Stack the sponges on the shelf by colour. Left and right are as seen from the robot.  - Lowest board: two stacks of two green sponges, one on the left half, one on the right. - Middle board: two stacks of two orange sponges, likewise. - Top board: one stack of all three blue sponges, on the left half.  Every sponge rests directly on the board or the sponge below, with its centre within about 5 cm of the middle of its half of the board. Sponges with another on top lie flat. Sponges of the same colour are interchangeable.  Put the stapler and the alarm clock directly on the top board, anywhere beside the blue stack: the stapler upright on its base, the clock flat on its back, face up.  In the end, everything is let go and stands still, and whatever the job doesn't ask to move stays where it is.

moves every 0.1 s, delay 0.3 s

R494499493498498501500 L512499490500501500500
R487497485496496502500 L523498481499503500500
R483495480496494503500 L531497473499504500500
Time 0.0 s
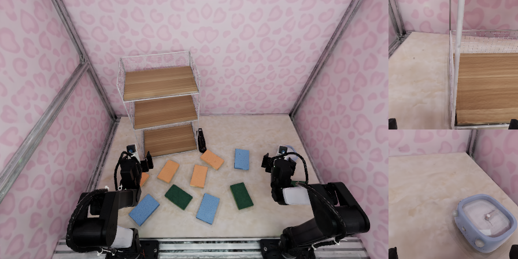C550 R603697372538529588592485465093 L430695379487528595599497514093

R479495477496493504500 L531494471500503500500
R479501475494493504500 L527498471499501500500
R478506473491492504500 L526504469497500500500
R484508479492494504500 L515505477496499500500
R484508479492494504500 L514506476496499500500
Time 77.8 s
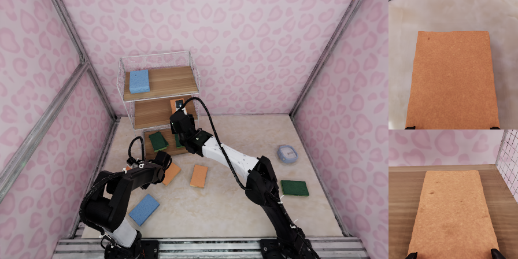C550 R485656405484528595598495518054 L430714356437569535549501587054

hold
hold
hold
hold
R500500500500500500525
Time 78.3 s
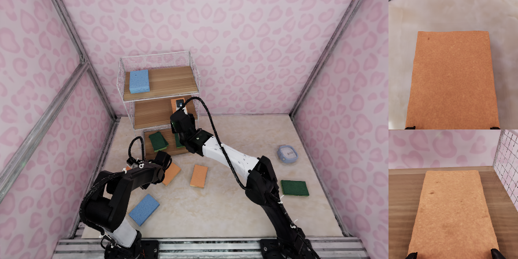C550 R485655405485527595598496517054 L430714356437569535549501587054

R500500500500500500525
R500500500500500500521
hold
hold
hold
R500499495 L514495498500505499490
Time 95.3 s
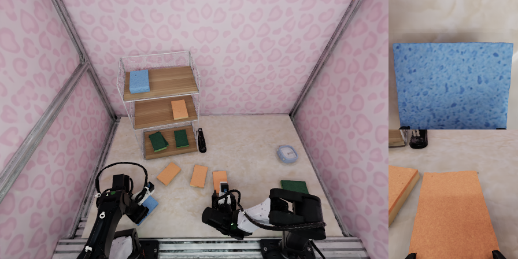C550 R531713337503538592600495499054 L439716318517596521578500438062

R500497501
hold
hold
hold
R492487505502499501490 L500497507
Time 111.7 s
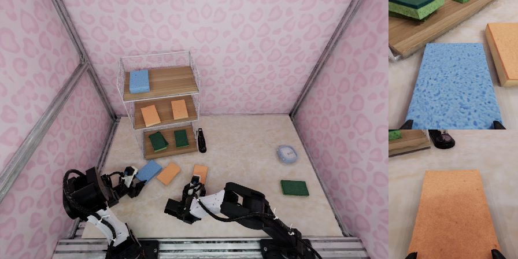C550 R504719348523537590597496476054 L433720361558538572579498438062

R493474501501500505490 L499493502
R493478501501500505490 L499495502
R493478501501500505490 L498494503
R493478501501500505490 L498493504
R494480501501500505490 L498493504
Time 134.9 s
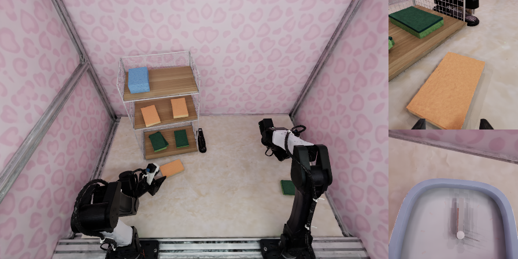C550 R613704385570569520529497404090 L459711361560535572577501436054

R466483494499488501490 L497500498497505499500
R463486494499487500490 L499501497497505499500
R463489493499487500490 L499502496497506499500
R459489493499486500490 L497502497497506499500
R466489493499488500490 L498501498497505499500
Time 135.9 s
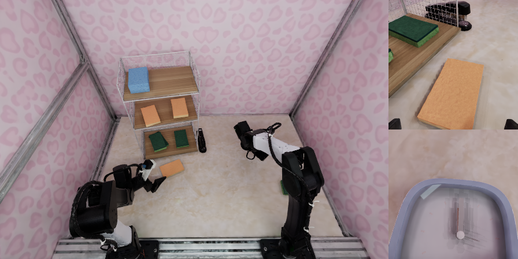C550 R585700386562569538555497416090 L457708363568535565568502427086

R463491501501488500490 L499508495494506498500
R457493502502487500490 L498508496493506498500
R463493503502489500490 L499509495493505498500
R463502505501489500490 L499510496493506498500
R464509507501489500490 L499511496493507497500
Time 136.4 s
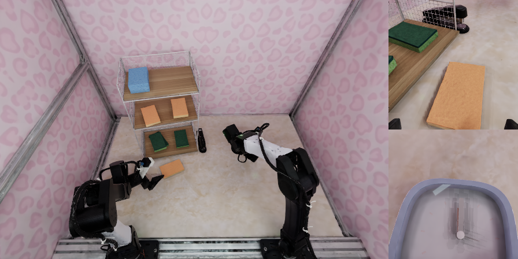C550 R571699385556569546566496425090 L455706364572534561564504423086

R466512507501489499490 L498511496493507497500
R468516507501489499490 L499511496493507497500
R472516508501490500490 L501512495493508498500
R479514509502493501490 L502512494493507497500
R488515509501495501490 L502512493493507497500
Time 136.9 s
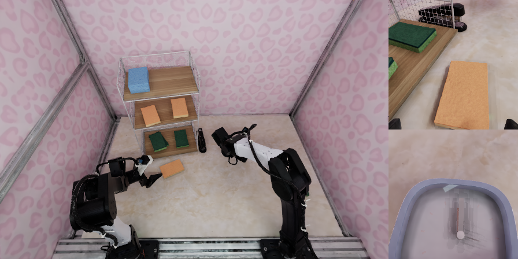C550 R558701386550568553576496435090 L454706367575536556558505419086

R493514508501496501490 L503511492493507497500
R495514507501496501490 L503511492493507497500
R497513505500496500490 L503509491493505496500
R499515502499497500490 L504509490493505496500
R499516501498497500490 L504509489493505495500
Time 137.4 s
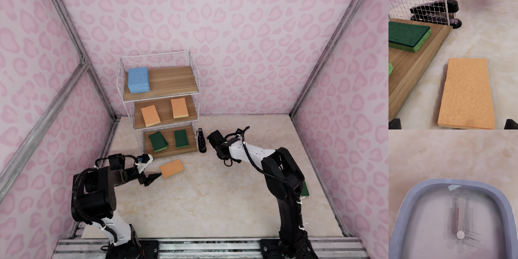C550 R553706389547567557579497439090 L454708368579537549551505414086

R500517501498498500490 L504508491493505496500
R501518501 L505508491493505496500
R501517501 L505508491493505495500
R502515501 L505508490492504495500
R502512500 L505507489492502495500
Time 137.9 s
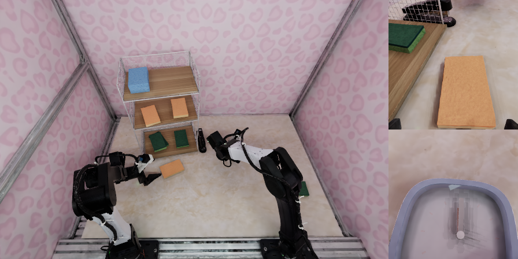C550 R552708390546567559580498440090 L454709369581538545546506411086

R501510500 L505505489492501495500
R501509499 L504505490493501495500
R501509499 L504505490493501495500
R501509499 L504505491494501496500
R501508499 L502504494495500497500
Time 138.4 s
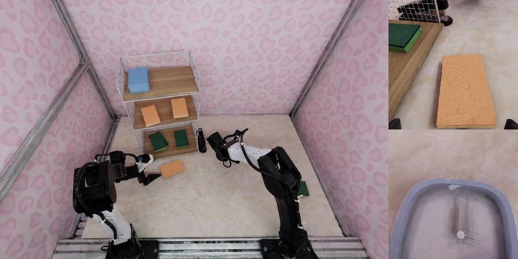C550 R552710391546567559580498440090 L454709369582538542543506410086

R499506499 L501502497497500498500
R498504499
R497502500
R498502499
R499501499
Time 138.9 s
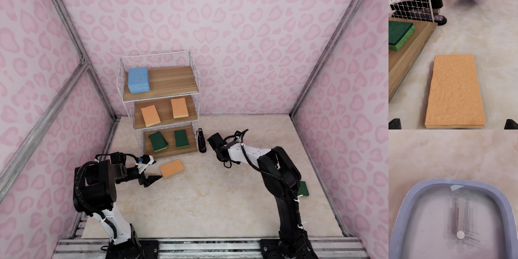C550 R553712391546567558581496441090 L455710366584538539543500410086

hold
hold
hold
hold
R500500500500500500514
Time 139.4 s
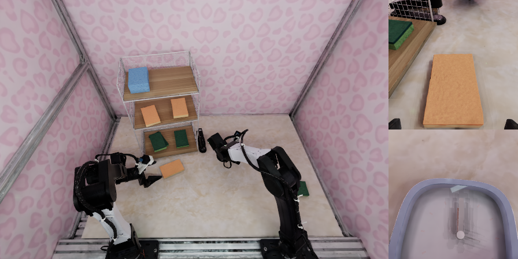C550 R552712391545568558581497441090 L455711366584538539543499410086

hold
hold
hold
hold
hold
R496499494 L508506504
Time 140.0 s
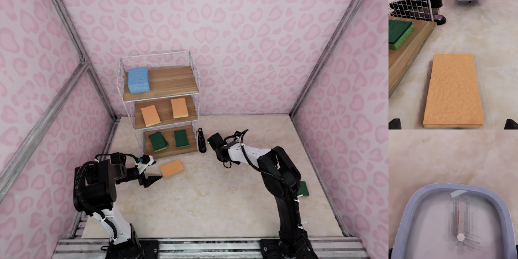C550 R552712391545568559581497441092 L455711366584538539543499410086

R491499489 L515513508
R489498484 L517520508
R488497480 L516526505
R489496479 L509524504
R491493480 L506522504500497502500
R493490481 L504518504501497502500
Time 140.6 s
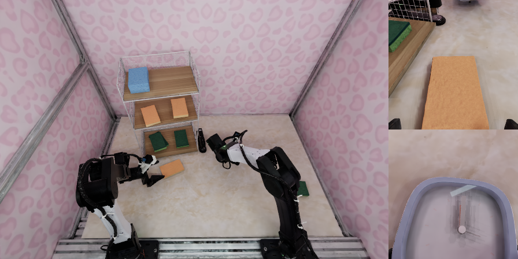C550 R550713389544568558581497442092 L459714368585536538542498409086

R494488481 L504517503501498503500
R494486480502500499500 L502512502501498503500
R495483480503498499500 L501508501500498503500
R499474480504494499500 L501506500500498503500
R502466482506492499500 L501507499499499503500
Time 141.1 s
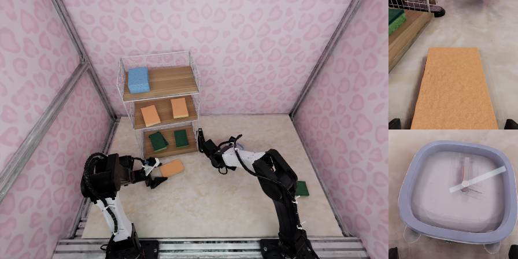C550 R545715383544569557582496443092 L461720369585535539543497410086

R509457488507488500500 L501507498499499503500
R514453494508486500500 L501508497498499503500
R522453502508483500500 L501507497498499503460
R525455509508482500500 L501505498499499502460
R519465512506485500500 L500502500500499502460
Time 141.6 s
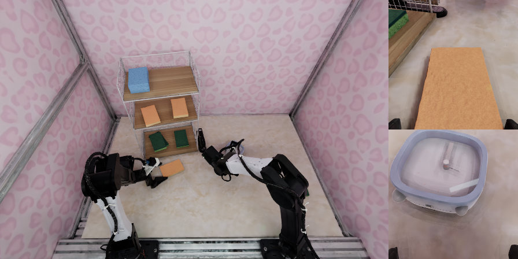C550 R547710374539568561587494451092 L461721370585535540543499410086

R518469516506483501500 L500501500500499501460
R517472518505481501500 L499500500499500501460
R514476515504482501500 L499500500499500501460
R518470520506481502500 L499498500
R517469521508479503500 L499495500
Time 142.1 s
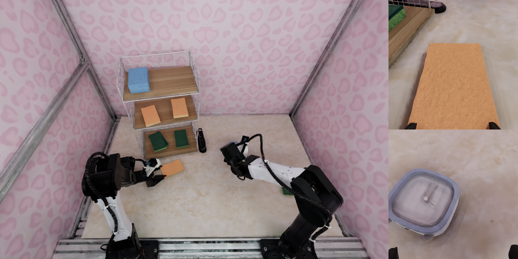C550 R559699374530564570594494466092 L461722369584536540544499410055

R512473517507480503500 L499495500
R513471517508481503500 L499491500
R508470516509480503500 L499488501
R508471514509480503500 L500486501
R504473511508484502500 L500486502
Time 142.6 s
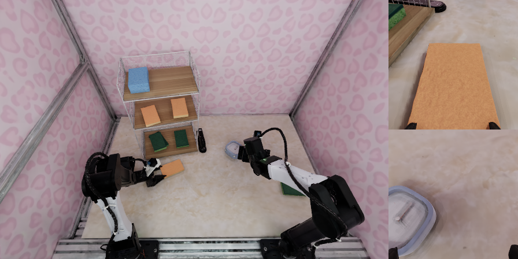C550 R573694379519564574598493480092 L461722369584537540544499410055

R507467509509482502500 L500477503503501499490
R512462507510479503500 L500467504504501499490
R509464505510482503500 L500469505504501499490
R501471504509487502500 L500475506505501499490
R487480502507489502500 L500485505503501499490
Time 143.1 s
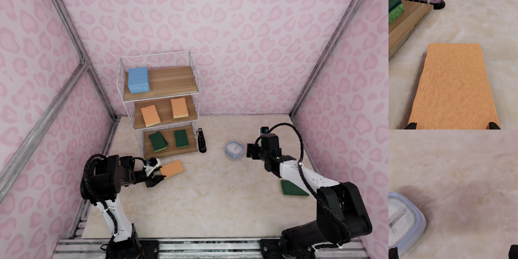C550 R580690383506563578600494496092 L461721367583540539545495411055

R485484502505491502500 L501489503503501499490
R487484502505493502500 L501489504503501499490
R489484502505495502500 L500488505504501499490
R491484503505496502500 L500489504504501499490
R495486503505498502500 L500490504504501499490
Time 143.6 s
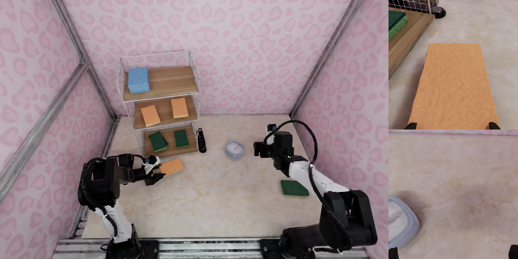C550 R585686383499560580600495504092 L461716368583540540545496411055

R498489503504499501500 L501493502503501499490
R500493504503500501500 L501496501
R500496503 L501497500
R501497502 L501497500
R501498502 L501497500
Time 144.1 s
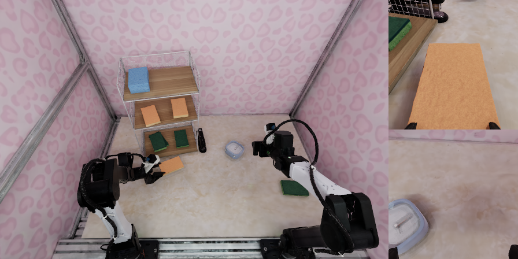C550 R583683383495557582600497509092 L461714369582539541545498411055

L501498500
hold
hold
hold
hold
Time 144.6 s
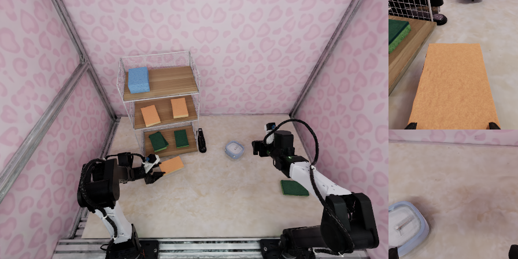C550 R582683384495556582600497509092 L461714369583538540544498410055

hold
L499483497500493499490
L499465495500486498490
L500452489501479497490
L499450488500475496490
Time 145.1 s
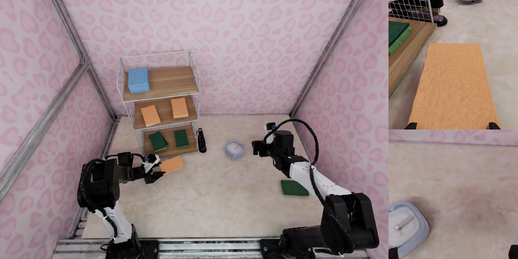C550 R582683384495556583600497509092 L461713369583537541544499410055

L497455489499472495490
L495458491498470494490
L493460495498468493490
L492462498498467493490
L489466502497466492490
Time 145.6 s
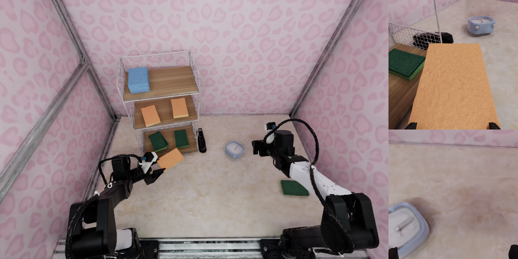C550 R582682384495556583600497509092 L463690362575529559561504421055

L486470505495465492490
L482474510495464492490
L479470516496463494490
L476465524499461495490
L474462528501460496490
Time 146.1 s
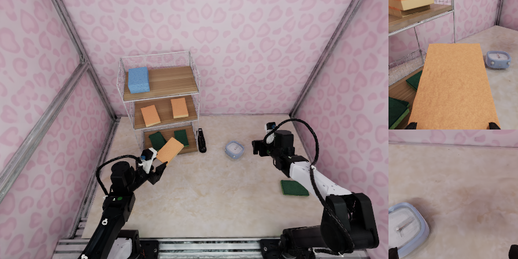C550 R582682384495556583600497509092 L466670358558519579580503440055

L471465534501460497490
L469467539500459498490
L467473544499460499490
L467476546498461500490
L470484532499469500490
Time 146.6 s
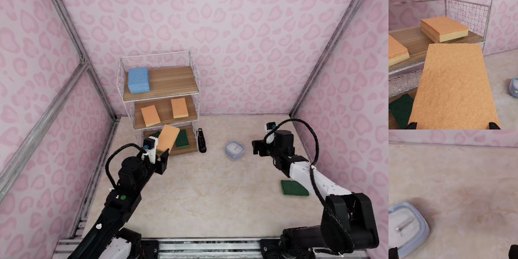C550 R582682384495556583600497509092 L466655364532516593595499468055

L470486532499470500490
L470491534498470499490
L475494531498474500490
L475499531498474500490
L474502528497474500490
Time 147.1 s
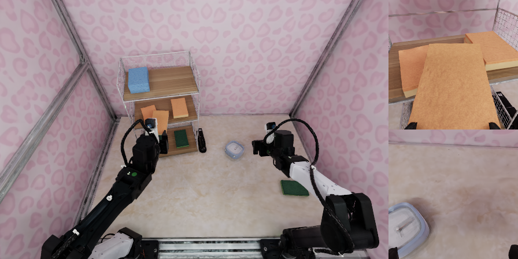C550 R582682384495556583600497509092 L460649378500521598600499500055

L477500524498477500490
L480503520499478500490
L479506516500477500490
L482505513501480501490
L481507512501484501490
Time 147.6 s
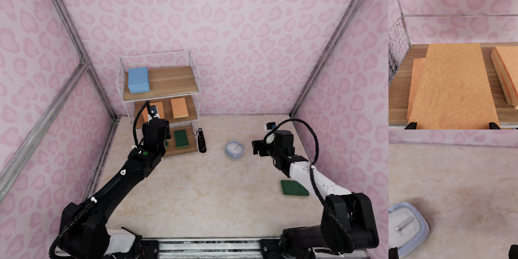C550 R582682384495556583600497509092 L457649390480526594598499521055

L481506509501488501490
L482504509502490501490
L484502509502491501490
L485501509503491501490
L487501510503492501490
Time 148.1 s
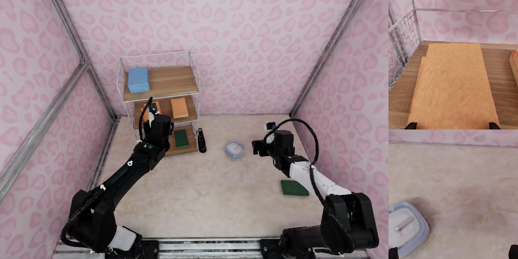C550 R582682384495556583600497509092 L454652394470528591595499532055

L487501512503492501490
L487501512503493501490
L488499511503493501490
L489497508504494501490
L491497507504494501490
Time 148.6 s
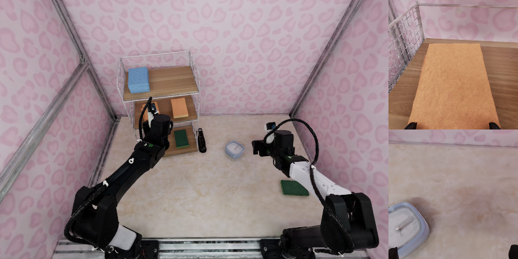C550 R582682384495556583600497509092 L452654396467529590594500534055

L491497506503494501490
L491498505502494501490
L491499505502494501490
L491499505502494501490
L491499504502494502490
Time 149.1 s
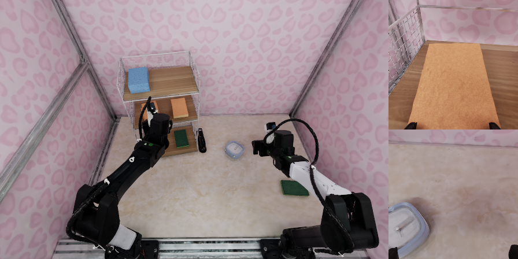C550 R582682384495556583600497509092 L452654398467528590594499535055

L493498502502495501490
L495497500502497501490
L497497500
L498498500
hold
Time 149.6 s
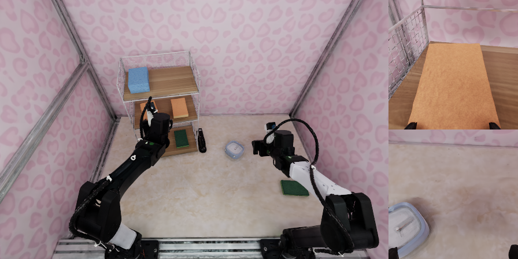C550 R582682384495556583600497509092 L450654399463526589592499538055

hold
hold
hold
L501501499499500500524
L501501499499500500524
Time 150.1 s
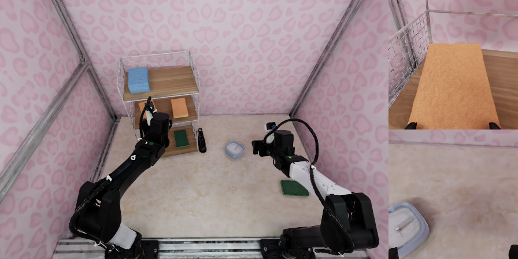C550 R582682384495556583600497509092 L449653399462525589592499540055

L501501499499500500521
hold
hold
hold
L504499493
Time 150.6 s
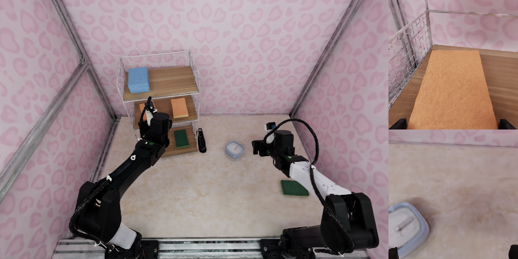C550 R582682384495556583600497509092 L449653399462525589592499540076

L508497486
L509494480
L511491475
L512492472501503499500
L514498471500506499500
